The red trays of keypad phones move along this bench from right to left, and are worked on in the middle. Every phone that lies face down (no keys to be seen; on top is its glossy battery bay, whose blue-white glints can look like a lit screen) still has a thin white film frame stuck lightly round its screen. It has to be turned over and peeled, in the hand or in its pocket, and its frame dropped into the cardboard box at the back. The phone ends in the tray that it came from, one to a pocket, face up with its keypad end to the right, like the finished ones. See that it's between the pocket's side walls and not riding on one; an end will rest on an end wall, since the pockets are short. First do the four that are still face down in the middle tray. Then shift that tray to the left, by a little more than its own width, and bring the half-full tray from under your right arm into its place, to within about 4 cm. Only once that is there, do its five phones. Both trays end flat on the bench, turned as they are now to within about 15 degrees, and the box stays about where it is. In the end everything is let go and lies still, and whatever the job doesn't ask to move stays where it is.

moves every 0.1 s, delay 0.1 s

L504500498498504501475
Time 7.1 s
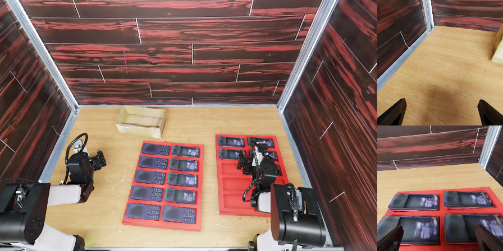C551 R564698370502529596600507496090 L387701372465539585593506536089

L508501496496507502475
L529501488493520505486
L547500479491531508500
L570502470490543510500
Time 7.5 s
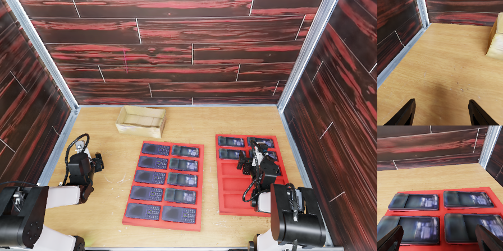C551 R564698370502529596600507496090 L391701370472542586596509527065

L584504465489551511500
L591510461488556512500
L592513457488558512500
L591516454488560512500
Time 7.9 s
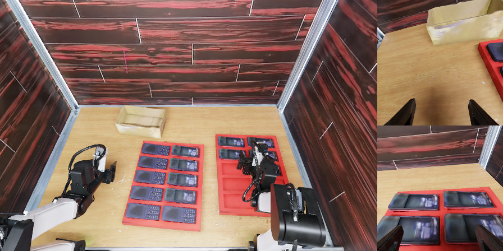C551 R564698370502529596600507496090 L415700361511548587596518478065

L591516451488561511500
L591510452488562509500
L592503455489562506500
L590503454488561503500
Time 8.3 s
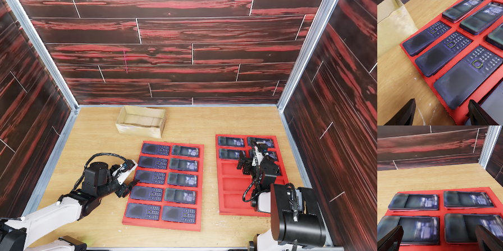C551 R564698370502529596600507496090 L444704347551561560563521425065

L587505450487560501500
L574504453489551500500
L562501457491542498500
L538498469494527498500
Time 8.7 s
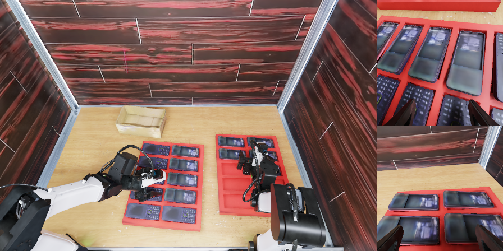C551 R564698370502529596600507496090 L471706336572568517513511401065

L521497479496517498500
L508496488498509498500
L505497492499506498500
L505497494499504498500
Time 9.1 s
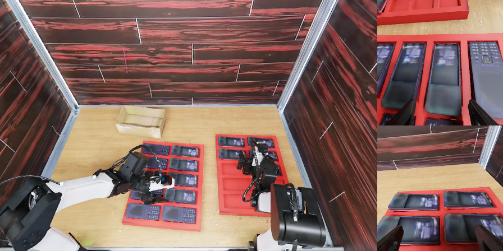C551 R564698370502529596600507496090 L478707330573568503497508400065

L505497495499504498500
L505497495499504498500
L504497495499504499500
L504497496499503499500
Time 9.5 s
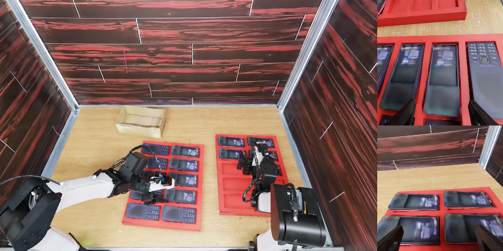C551 R564698370502529596600507496090 L478706330574567502495507400065

L503498498
hold
hold
hold
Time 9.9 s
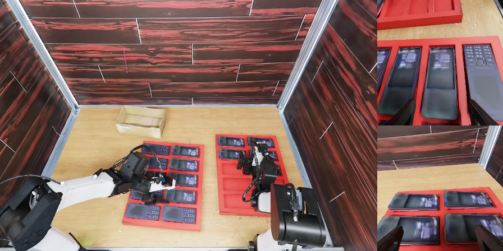C551 R564698370502529596600507496090 L479706329575567499493507400065

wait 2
L499500503
R500499500 L499500504501500500500
R498498499 L499500505
R497496499501499500500 L499500504
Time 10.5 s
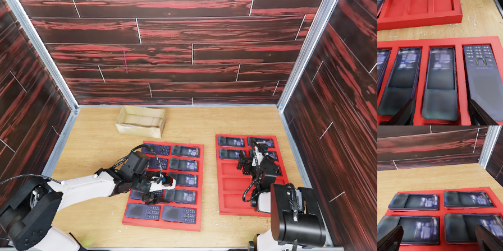C551 R564698370502529596600507496090 L479706329574567499493507401065

R496494499 L499504503499499501500
R494492498503498500500 L499508502
R493490498503498500500 L498515502496499503500
R493491497503498500500 L497520502495499504500
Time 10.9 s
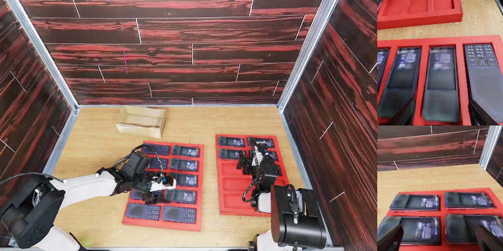C551 R564697369502528596600507496090 L479707329574567498492506400065

R492491497503498500500 L498519503495499504500
R492492496503498500500 L498515502496499503500
R492493496503498500500 L498508502
R493492496503498500500 L498503502
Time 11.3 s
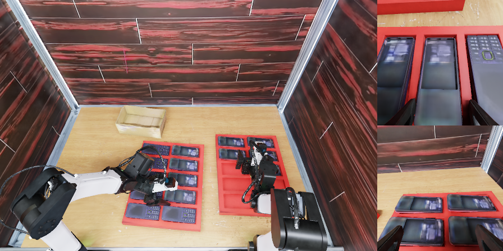C551 R562695369500526597600506498090 L479713329571570494492500400065

R493490497504498500500 L497503502
R493489497504498500500 L498503502
R492489497504498500500 L498503502
R492489497504498500500 L497503502
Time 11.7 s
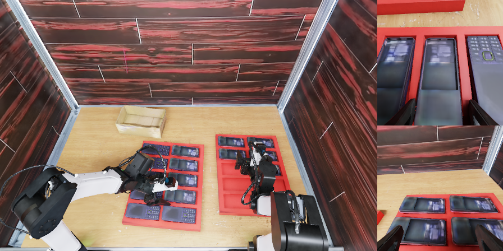C551 R561693368499524597600506500090 L480713329571570494492500400065

R492490497504498500500 L497503501500499501460
R493491496504498500500 L497503501500499501460
R493491496504498500500 L497503501500499501460
R493489497504498500500 L498503501500499501460
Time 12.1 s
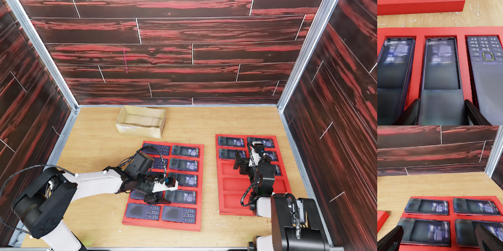C551 R559692368497522597600506502090 L480713329571570494492500400054

R493487497505498500500 L498499501501499500460
R493487497505498500500 L498494501502499499490
R493489497504498500500 L498473502507497494490
R493489497504498500500 L498452502511496490490
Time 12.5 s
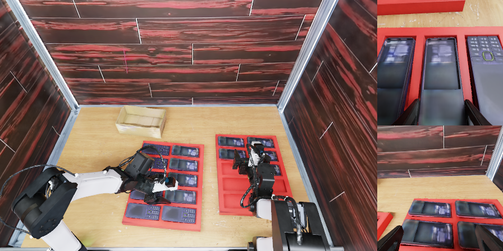C551 R557689367495519598600506504090 L480713329571570494492500400054

R493490497504498500500 L498426506508487480490
R493491496504498500500 L501408511504480472490
R493492496503498498500 L499419516486471467490
R493490496504497497500 L499433518472468463490
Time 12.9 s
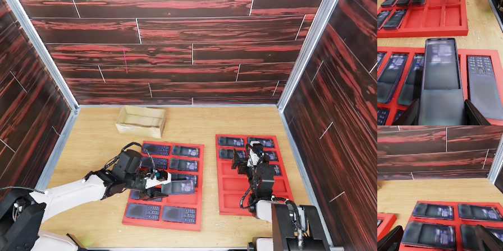C551 R555687367493517598600505506090 L477694331581557510506508400054

R492489496505496485500 L498457521457469463490
R492491496504495474500 L497469521449471463490
R479492490506490457500 L498471522446475462490
R469493485508486445500 L499474521444479462490
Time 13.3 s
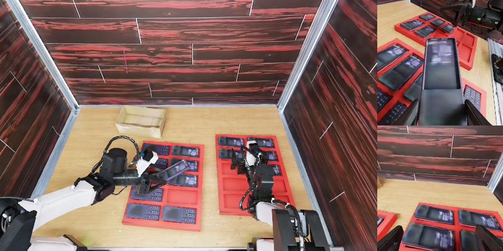C551 R553684366491513599599491511090 L474687338590538522537462415054

R444494473513478437500 L500474516444484463490
R426496465517472434500 L501473511444488464490
R413497458521466433500 L503471505445493465490
R411498456525465434500 L503472501446496466490
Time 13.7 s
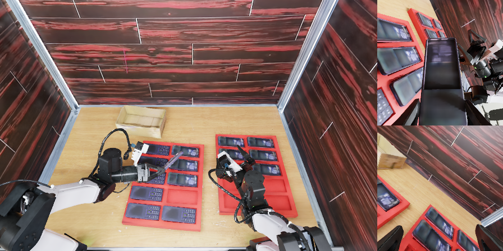C551 R532680357469509595572438530090 L473687345594524524531412464054

R414502457526466443500 L503473498454499471490
R414504459525467451500 L502474496461501476490
R428501473520474467500 L502474496476502482490
R439497484515481480500 L501477496487502487490
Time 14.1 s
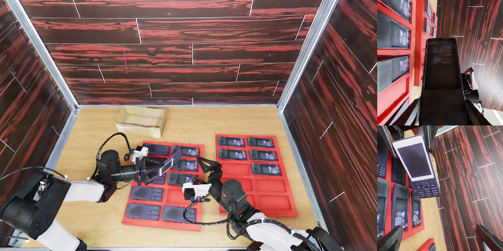C551 R501680342436513576516406529090 L473686345597512520509401514054

R456499504509491490500 L501482496495502492490
R463496519507497496500 L500485496500501494490
R467492528506500500500 L500487497502501496490
R469489530506500502500 L500489497503501497490
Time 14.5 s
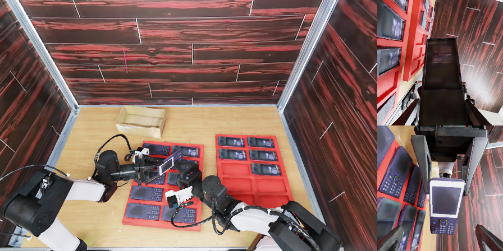C551 R486685342429520567497403526090 L474683345598507518503403524054

R477486522505500503500 L500490498503501498490
R484487515505500503500 L500492499503500498490
R492488507504500503500 L500494499503500499490
R495490504504500503500 L500495499
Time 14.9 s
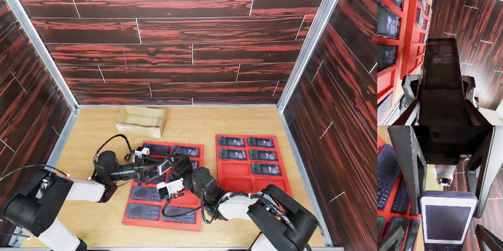C551 R479684349429519568497403524090 L474682344598505517501403523054

R497491503503500502500 L500497500
R497491503503500502500 L500497500
R497492503503500502500 L500498500
R497492503503500502500
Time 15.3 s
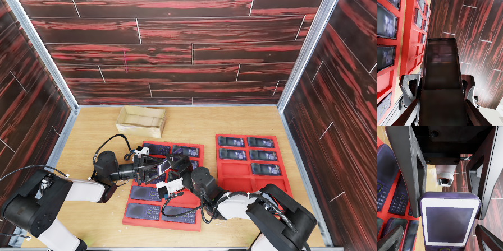C551 R479684349429518568497403523090 L474681344598505517501402522054

R497493502
R498495501
R499497501
hold
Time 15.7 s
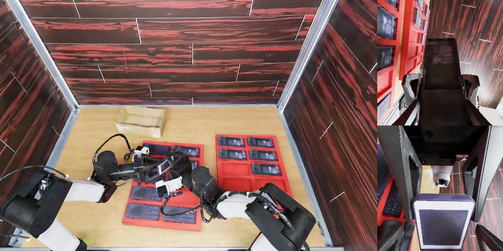C551 R478682349428515568499402521090 L474680344598504517501402521054

hold
hold
hold
R500501500499500500460
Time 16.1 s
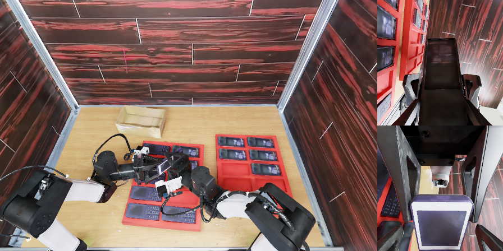C551 R478682350428515568499402521090 L474680344598504517501402521054

R500501500499500500460
R500501500499500500460
R500501499500500500460
R500501499500500500460
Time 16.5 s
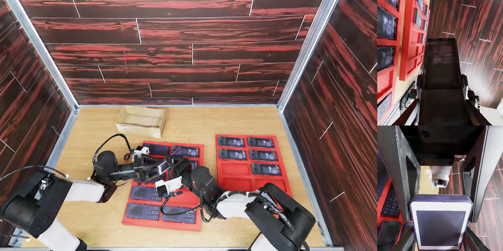C551 R478682350428515568499402521054 L474680344598504517501402521054

R500501500500500500460
hold
hold
L500500500500500500523
L500500500500500500523
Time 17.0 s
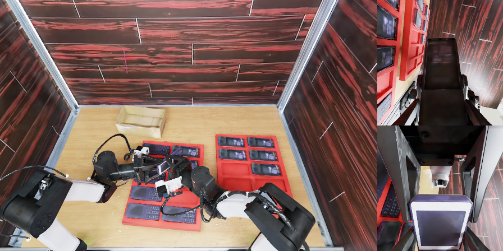C551 R478682350428515568499402521054 L474680344598505517501402521054

L500500500500500500521
hold
R501498499
R501498499
L499500500
L498500500499502500500
L485500497
L471499495500503500500
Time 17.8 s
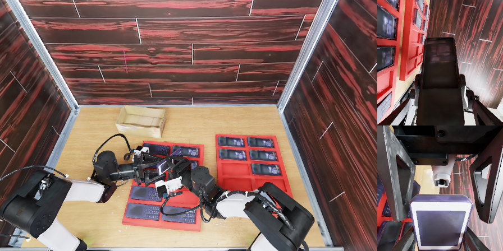C551 R478682350428516568499402521054 L473680344598505517501402521075

R501499499499500500490 L462500493501500500500
L461504489501498501500
R501499499492501500490 L467510489509496506500
R501501499485502500490 L471514493518494511500
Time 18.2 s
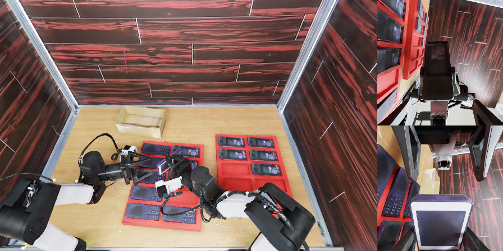C551 R478682350428516568499402522054 L461679345597504523500402518075

R501502495473504499490 L472517498530493518500
R502502492463505498490 L470523500538492524500
R506507483454508495490 L468527502542492530500
R511517474447509492490 L467530502543493535500
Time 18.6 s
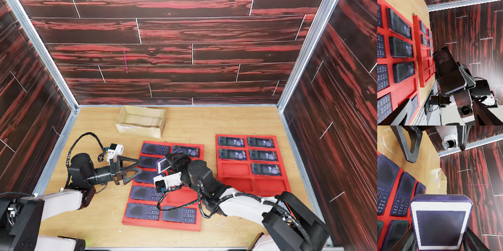C551 R478677349430529566501409541054 L452680345594510533515402487075

R516529465442512486490 L466531503542496539500
R520537458439515481490 L466532502540499542500
R523547454438518474490 L471530502538505543489
R525557452438519469490 L475524502538510545489
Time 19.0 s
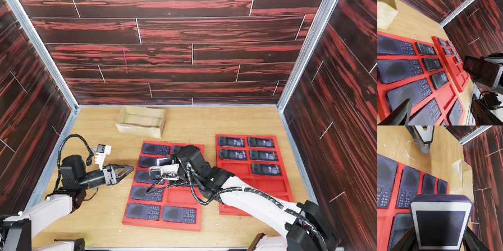C551 R479675343440560552503436577054 L441685346585524547548428450073

R527574456445517466490 L484518500538518545493
R530581458453514465490 L489515497536524546500
R527574465464509471490 L494513495534530545500
R519560475474506477490 L497513494532535544500
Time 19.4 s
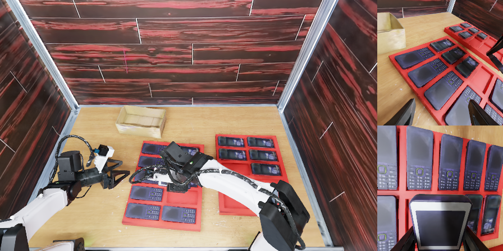C551 R483694334469592522504478597054 L436687348578540549559479422065

R511538484483503486490 L499517491526538540500
R505522489489502492490 L500519488522540537500
R503509491492501495490 L500517487515534528500
R503505492494501497490 L500515486509527520500
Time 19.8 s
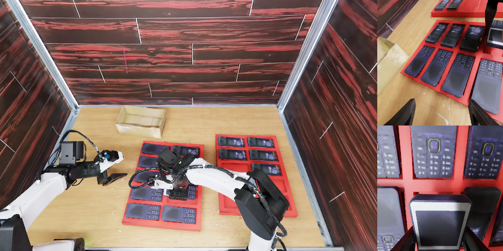C551 R486706331483598510505491599054 L435688349573557538529525408065

R503505492494500497490 L501513487503517512500
R504506492494500497490 L502511489499510506500
R504506492493500497490 L503508492497506503500
R504506492494500497490 L503506494496503501500
